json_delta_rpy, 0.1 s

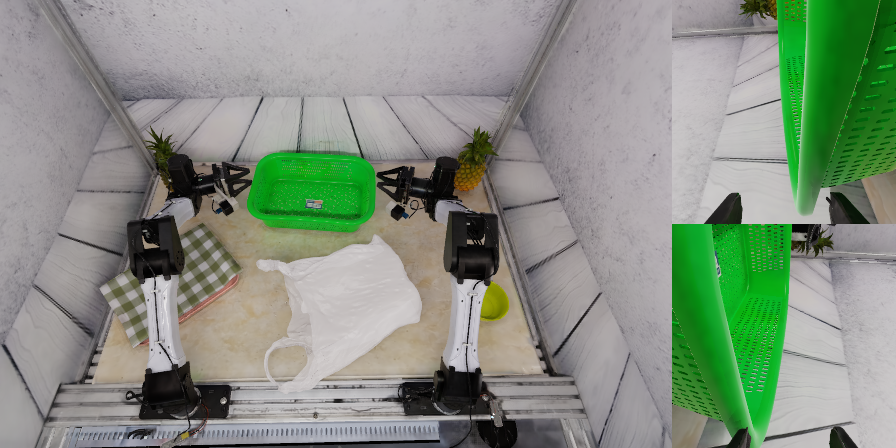R 565 -188 129, 35 93 -8, -2 9 100, 46. L 600 217 110, 28 -96 -5, 1 5 -100, 46. Camera -109 -49 923, 55 0 -83, -1 -100 0

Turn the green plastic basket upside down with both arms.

{"right": {"position": {"x": 1.0, "y": 2.5, "z": -0.1}, "rotation": {"roll": 0.0, "pitch": -0.1, "yaw": 0.1}}, "left": {"position": {"x": 0.4, "y": -2.5, "z": -0.9}, "rotation": {"roll": 0.0, "pitch": 0.0, "yaw": -0.4}, "grip": 0.48}}
